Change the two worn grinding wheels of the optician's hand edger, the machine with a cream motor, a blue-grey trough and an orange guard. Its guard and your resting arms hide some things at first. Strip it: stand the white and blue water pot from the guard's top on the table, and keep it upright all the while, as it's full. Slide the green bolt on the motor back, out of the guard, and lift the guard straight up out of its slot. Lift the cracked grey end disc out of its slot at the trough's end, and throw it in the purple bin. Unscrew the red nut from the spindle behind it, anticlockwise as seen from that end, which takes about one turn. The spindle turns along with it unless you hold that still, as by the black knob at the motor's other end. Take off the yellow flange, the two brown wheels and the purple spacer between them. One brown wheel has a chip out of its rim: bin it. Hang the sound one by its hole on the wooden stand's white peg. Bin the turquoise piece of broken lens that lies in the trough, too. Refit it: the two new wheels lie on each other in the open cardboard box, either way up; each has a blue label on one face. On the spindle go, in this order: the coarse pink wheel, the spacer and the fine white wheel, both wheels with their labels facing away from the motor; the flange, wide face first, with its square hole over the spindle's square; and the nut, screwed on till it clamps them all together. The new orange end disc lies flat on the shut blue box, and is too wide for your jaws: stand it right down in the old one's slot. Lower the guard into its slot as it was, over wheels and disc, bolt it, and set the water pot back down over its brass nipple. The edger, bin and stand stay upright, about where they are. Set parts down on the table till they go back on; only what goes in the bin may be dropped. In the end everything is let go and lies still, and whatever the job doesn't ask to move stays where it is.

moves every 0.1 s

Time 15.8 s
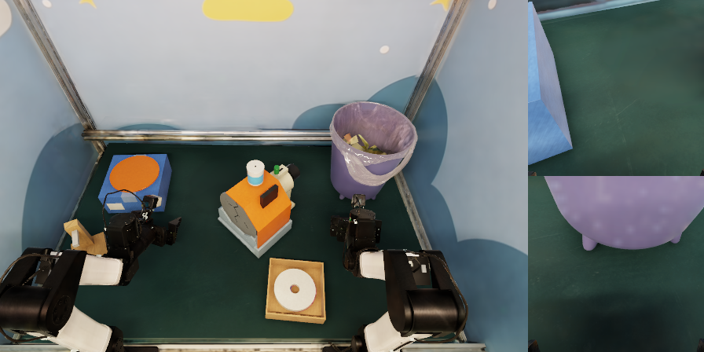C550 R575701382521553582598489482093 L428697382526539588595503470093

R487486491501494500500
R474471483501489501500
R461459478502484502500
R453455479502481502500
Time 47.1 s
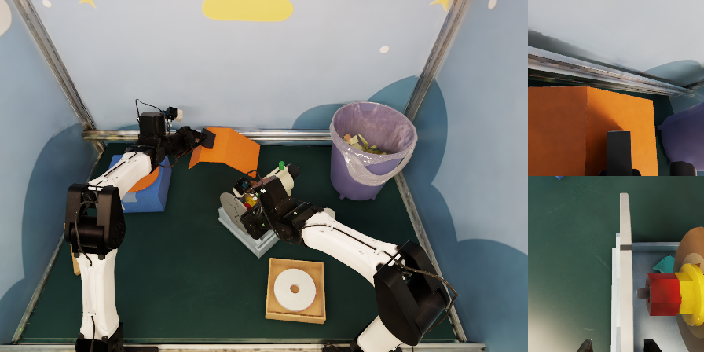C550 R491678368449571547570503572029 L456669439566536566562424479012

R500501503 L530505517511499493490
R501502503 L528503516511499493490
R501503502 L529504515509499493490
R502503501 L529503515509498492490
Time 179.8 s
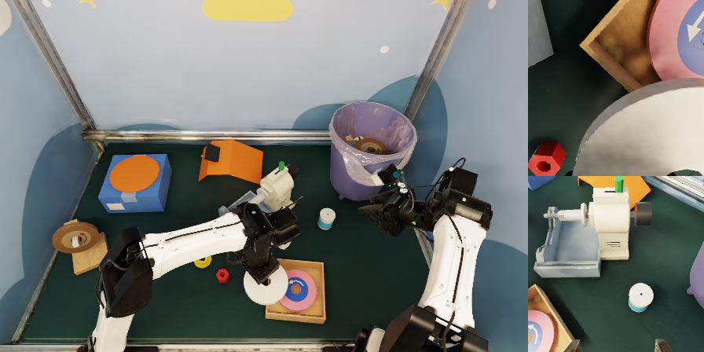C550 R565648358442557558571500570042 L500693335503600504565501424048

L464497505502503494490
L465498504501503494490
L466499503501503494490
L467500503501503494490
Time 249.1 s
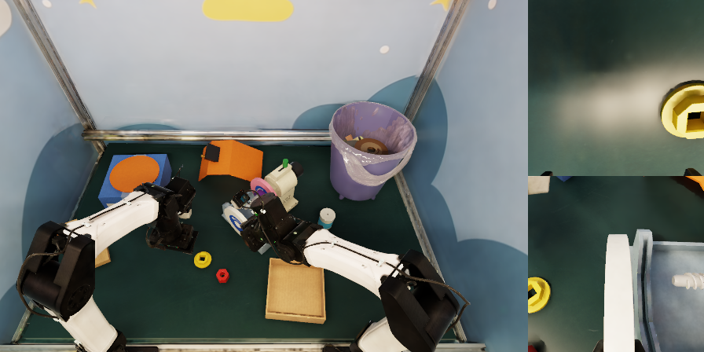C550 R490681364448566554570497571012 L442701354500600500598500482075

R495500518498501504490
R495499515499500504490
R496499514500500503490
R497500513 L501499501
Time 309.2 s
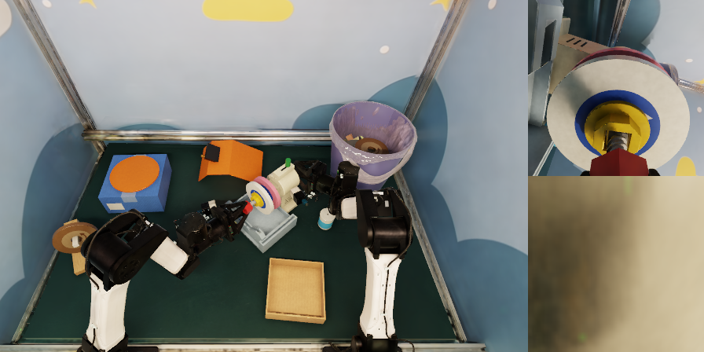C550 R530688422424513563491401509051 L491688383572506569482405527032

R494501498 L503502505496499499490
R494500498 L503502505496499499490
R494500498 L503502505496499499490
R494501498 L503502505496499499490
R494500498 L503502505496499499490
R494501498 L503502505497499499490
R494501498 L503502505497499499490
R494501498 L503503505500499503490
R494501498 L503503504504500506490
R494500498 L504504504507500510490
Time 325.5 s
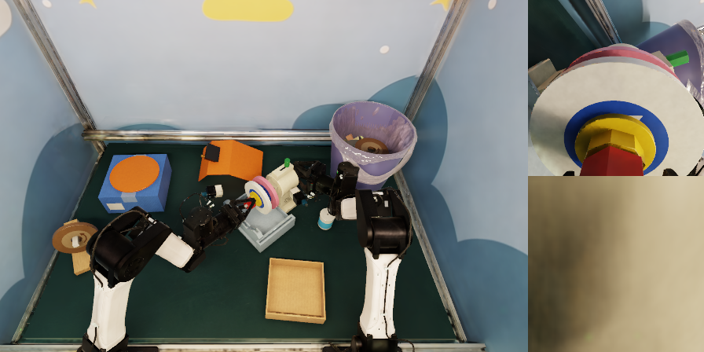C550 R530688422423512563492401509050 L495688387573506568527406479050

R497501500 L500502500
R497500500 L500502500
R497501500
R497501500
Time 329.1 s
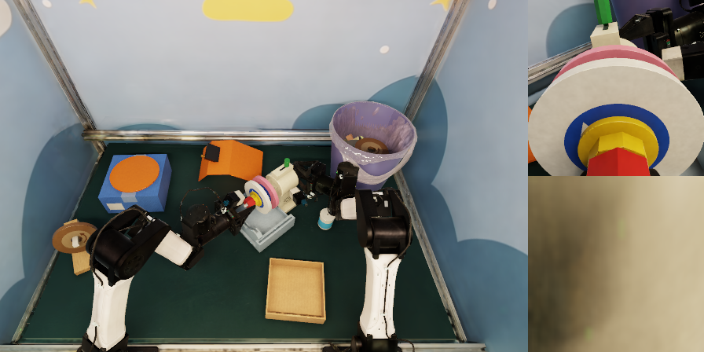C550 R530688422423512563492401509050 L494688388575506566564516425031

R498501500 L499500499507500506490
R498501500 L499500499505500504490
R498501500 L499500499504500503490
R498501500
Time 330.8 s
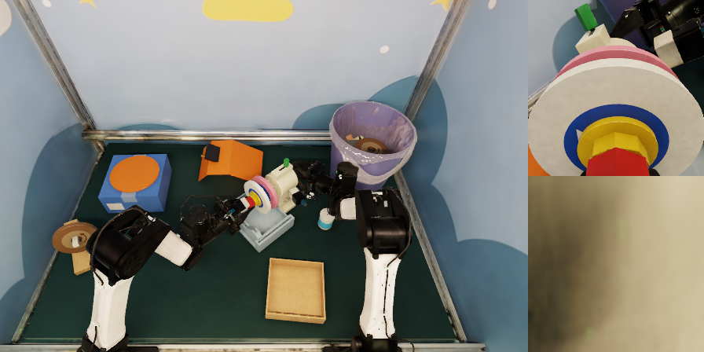C550 R529688422423512563492401509050 L494688388574505567559542431032

L501500498513502512490
L501500498512502511490
L501500498511502510490
L501500498510502509490
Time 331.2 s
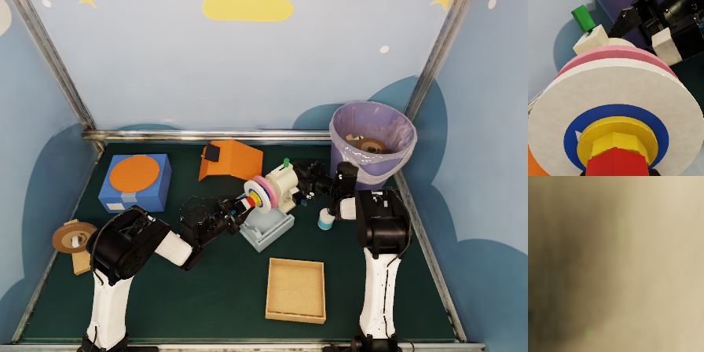C550 R529688422423512563492401509050 L494688388574505567557546432032

L501500498509502508490
L501500498508502507490
L501500498506502506490
L501500499505501504490
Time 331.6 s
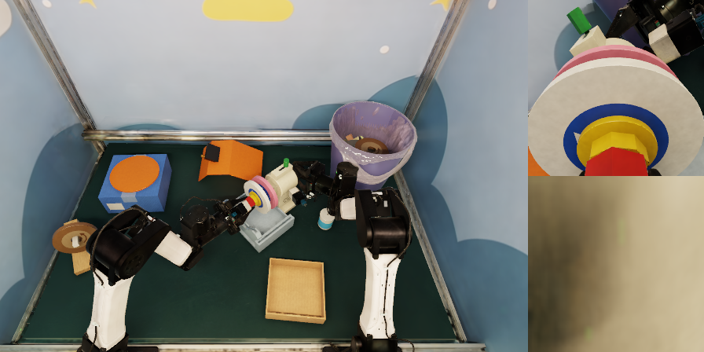C550 R529688422423512563492401509050 L494688388575505566555551434033

L502500499504501504490
L502500499503501503490
R498500499 L501500496503501503490
R496500498500499499490 L501500493503500503490
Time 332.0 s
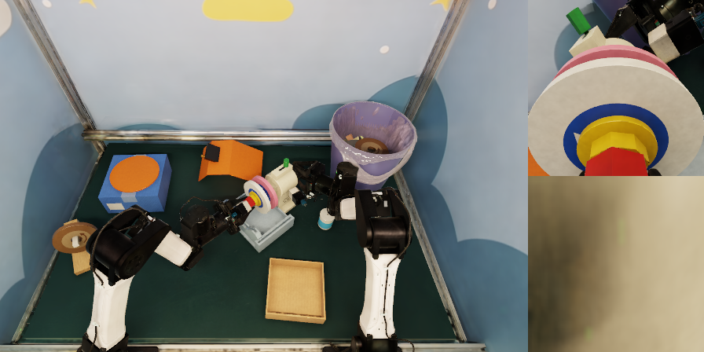C550 R529688422423512563492401509050 L494688388575505566555551434033

R495500496 L500500491503499503490
R494501495500498499490 L500500490502499503490
R495501495 L499500490502498502490
R496501495499498499490 L499499490501498502490
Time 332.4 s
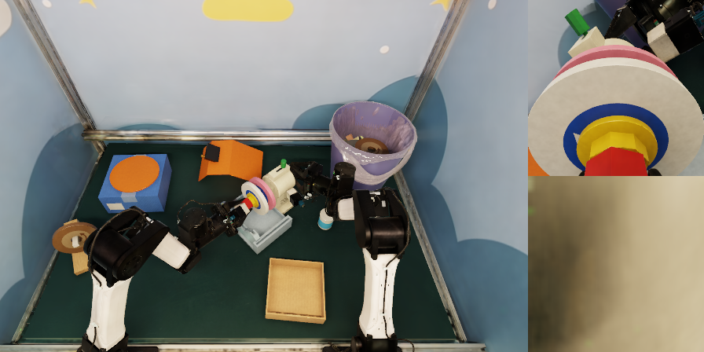C550 R526688421422512561492401509050 L492688386573505568555553436033

R497501494499498499490 L500500490
R498500494499497499490 L501500489500498501490
R499500494 L501499489500498501490
R499499493500497499490 L502500488500497501490
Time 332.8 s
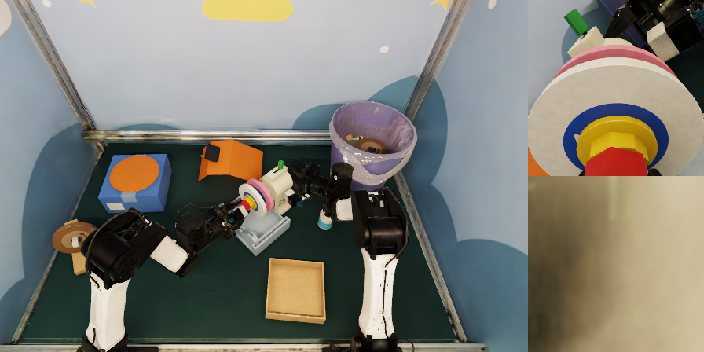C550 R524688420421512560492401509050 L490688385572505569556554438033

R501500494 L503499490
R503499496 L504499493
R505500497 L505499494
R506499497 L506499495
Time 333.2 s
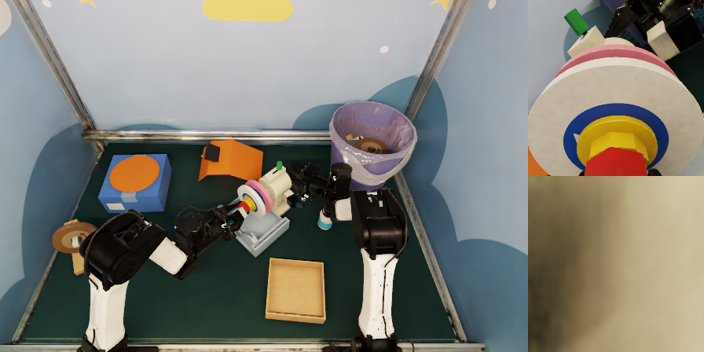C550 R523688419420512559492401508050 L490688384571506571557555439033

R506499497 L506499495
R505500497 L506499495
R505500497 L506499495
R505499497 L506499495
R506500497 L506499496
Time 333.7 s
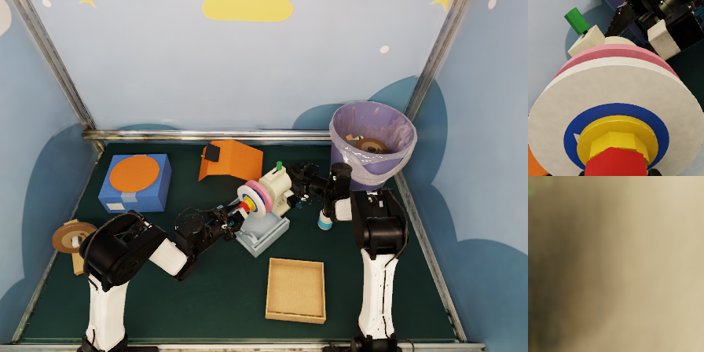C550 R523688419420512558491401509050 L489688383569506572557555440033

R505499498 L505499497
R506500499 L505499497
R505500499 L505499498
R505500499 L505499498
R506499499 L505499498
R505500499 L505499498
R505500499 L505499498
R505499499 L505499498
R505499499 L505499498
R505500499 L505499498
R505500499 L505499498
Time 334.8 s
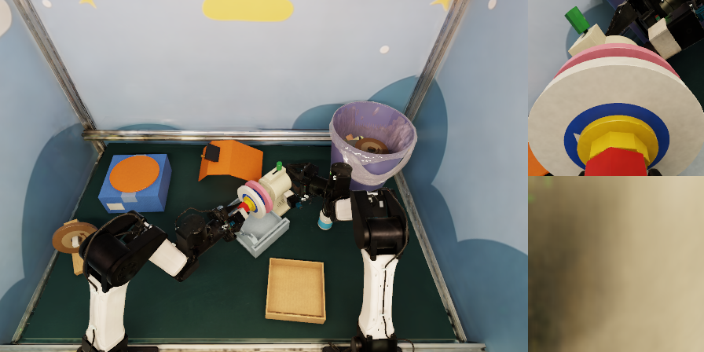C550 R523688419420512558491401509050 L489688383569506572558556440034

R505499499500500499531 L505499498499502499523
R505499499500500499531 L505499498499503499523
R506499500500501500526 L505500498498502497520
R516491514503508501500 L495498506493498492500
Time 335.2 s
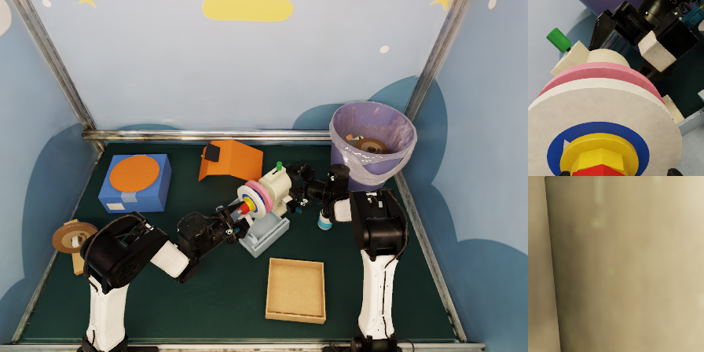C550 R520690415416516552489401512080 L493688381572506569550565442055

R515490514504508501500 L493501508491497491500
R515490513504507501500 L494501508490497490500
R513490513504507501500 L494501507490497491500
R524488504503507501500 L484501499491497491500
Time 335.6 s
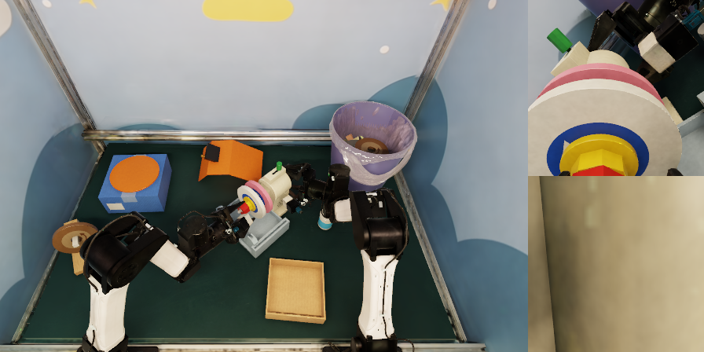C550 R521689415416515552489401510080 L493688381573505568551562441055

R536487496502507501500 L474501491492497493500
R535488492501506501500 L472501488494497494500
R529479487498505502500 L468496489493495494500
R521473482494505503500 L467489492494494493500
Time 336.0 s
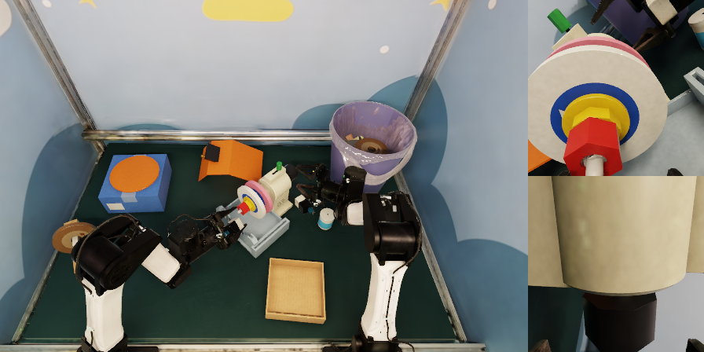C550 R532685412420514558491401511080 L486690376573509568551559437055

R514477483492504503500 L469486497495493493500
R512474482488505505500 L464483507493489492500
R515477483483508506500 L460485513489486493500
R514485483481508506500 L461489513488486494500
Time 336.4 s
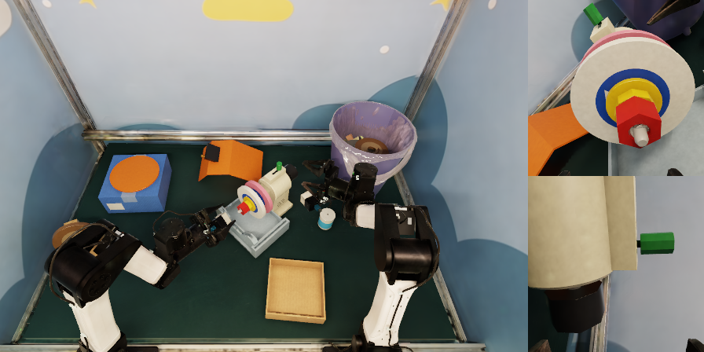C550 R535673406421514560495401516080 L477684378568509572557555439055

R512483485480509507494 L458492516486484494507
R511485487478510507494 L457499518483483494507
R510492489477510507500 L458503518483483494500
R508490490476510508500 L457501524483481493500
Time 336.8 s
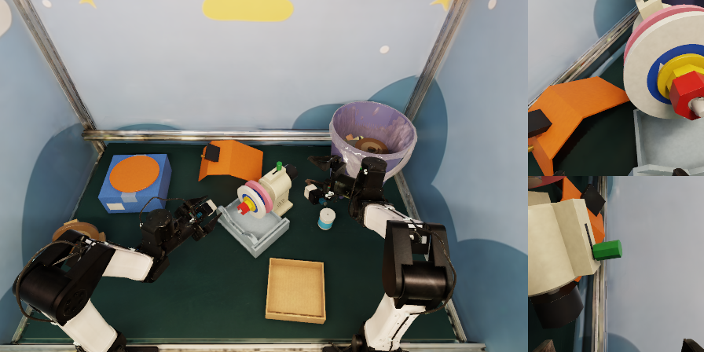C550 R536664400423517562502404529074 L466682382560517578565547440061

R506490491475511509500 L458499529483480493500
R504492495478510507500 L463497527486482493500
R501487498479510508495 L462498529485481493506
R498485501478510508495 L461502531484480494506
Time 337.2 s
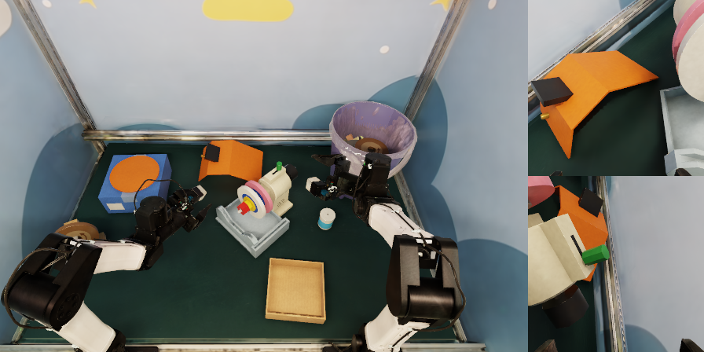C550 R537659398426523564512412545071 L457682390551526582573538443065

R496489501480509507500 L465501529486481494500
R491489502480508508500 L462501530486480494500
R489491503479509508500 L461506530484479494500
R489493504480508507500 L463507528485480495500
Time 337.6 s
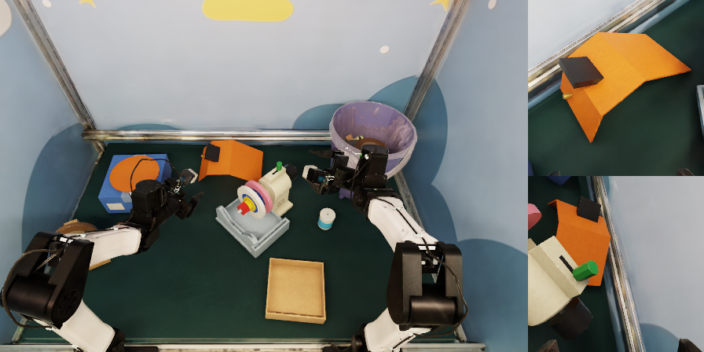C550 R535655398427527563520420557070 L450680397542533585580531448067

R487492505480508508495 L460508529484479495507
R486493505479509508495 L457510528483479495507
R486495506481508507500 L458509526484480495500
R484498507480508507500 L455507525484479495500
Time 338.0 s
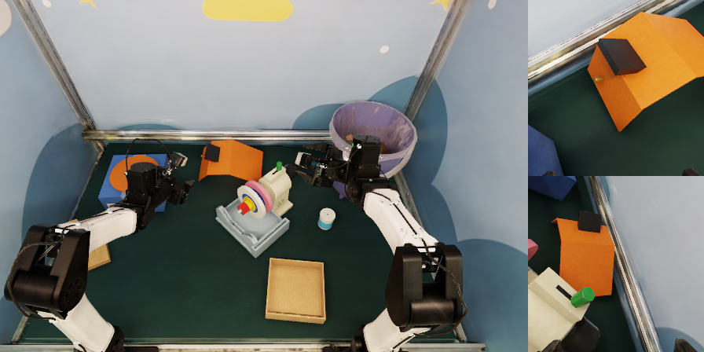C550 R529650398428531562528431567065 L441679407531542585587524456073

R484501508479508508500 L454508523483479495500
R484505510479508507500 L454507522484480495500
R483509510478508507500 L451508522484480495506
R482511510477508507500 L450510520484480495506
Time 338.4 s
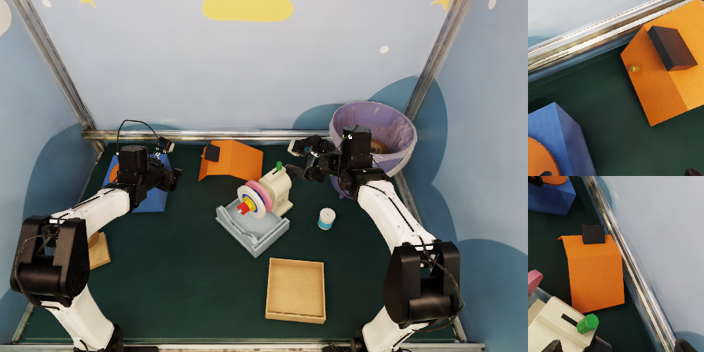C550 R523646399428535559536446576065 L429677416521553582593516466077

R482511510478507507500 L451511519484480496500
R481509509478507507494 L451512519483479496500
R481509508478507507494 L451514519483479495500
R481509507479507507500 L452515518484480495500
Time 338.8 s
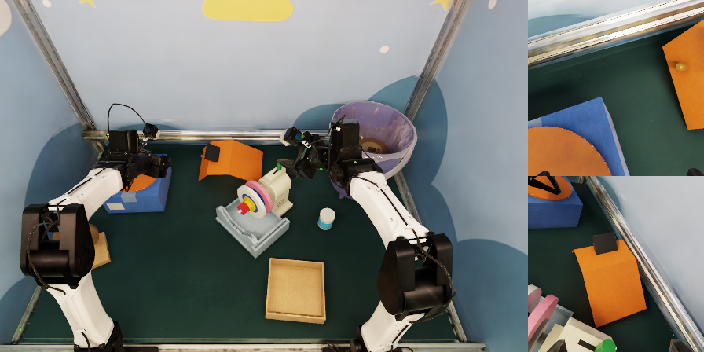C550 R516645400426539556542462582060 L417677424512562577597510477078

R481509506478507507500 L450520516483479495507
R481509505477507507500 L451523516483479495507
R483510504479506506500 L455523515484480496500
R482509502478506506495 L455525515484480496500
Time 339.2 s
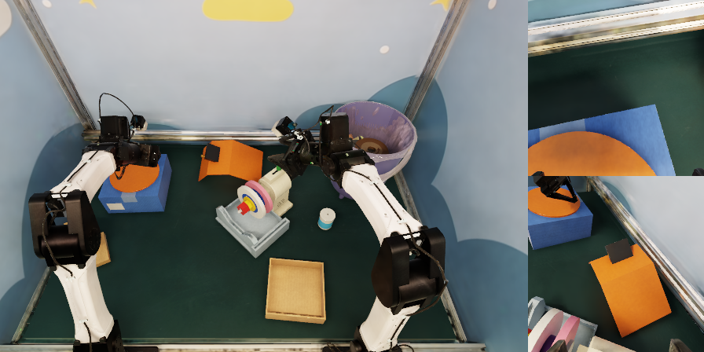C550 R510643400425542551547480586059 L405680432506571570599504488084

R481510500476506506495 L455527515483480496500
R483509501479505505500 L459525512485481497500
R482509498477505506500 L470523501488485498500
R481509495475505507500 L480520492490488499500
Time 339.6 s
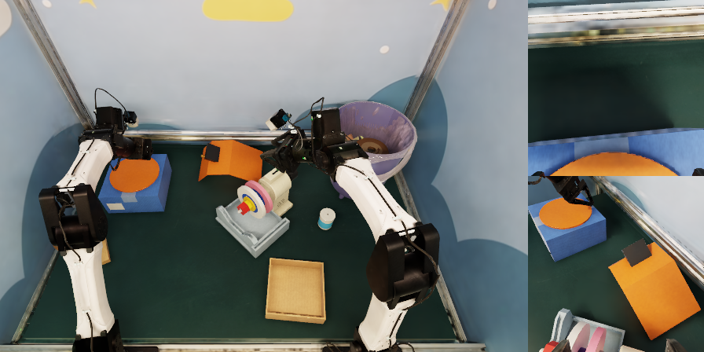C550 R505642399423545546550496586055 L397683438501577563600501497084

R479507491472505508500 L486514492494490499500
R477506488471504508500 L487509497497490500500
R478505485470503509494 L487508500498491500500
R479505483469503509494 L487507500498491501500
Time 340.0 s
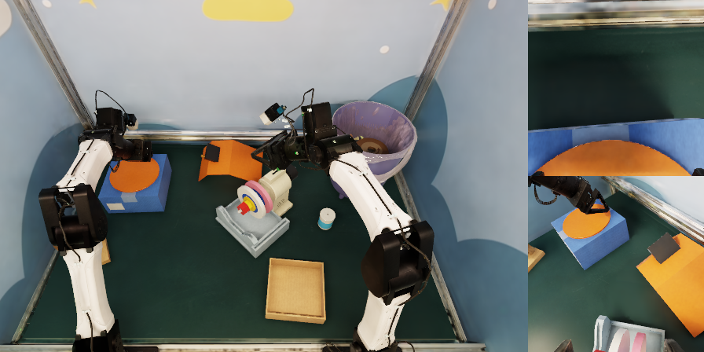C550 R499639395421547539552520583052 L397685435501580560600499498084

R480506482468503508495 L488507500499492501500
R480506481468503508500 L490506500499494501500
R480506481468503508500 L493503500500497500500
R480506481468502507500 L496503501
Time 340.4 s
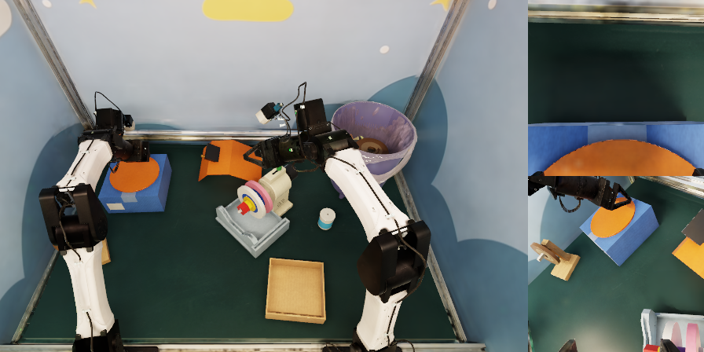C550 R494637389417548528551545573048 L394686435497581559600500505084

R480506483468502507495 L499502501
R480505484469502507495 L502501501
R480506484468502506495 L502500501
R479505485469502506500 L502500501
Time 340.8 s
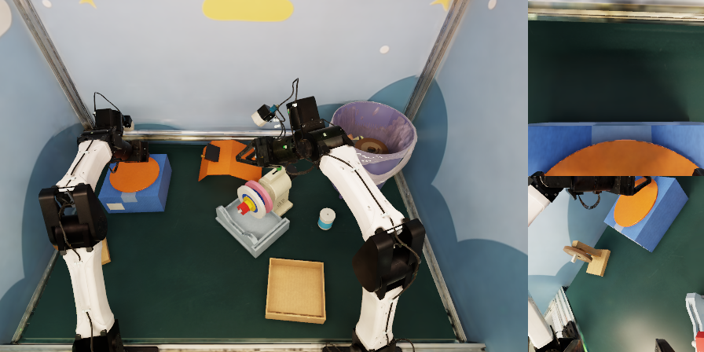C550 R489635383413547516547569555042 L394687435497581559600500506084

R484507491477502504500 L502500501
R485508492478502503500 L502500500
R485508495479501502500 L502501500
R484508495480501502500 L502501499
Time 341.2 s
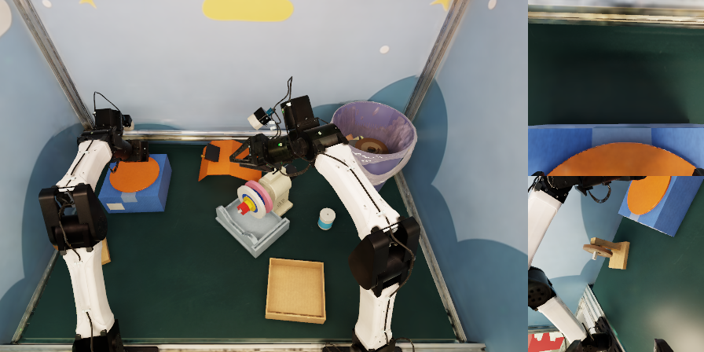C550 R485634380411545509545580540041 L394687436497580559600500506084

R487509497484500501500
R488509497485501501495
R488508498486501501495
R487508498486501501500
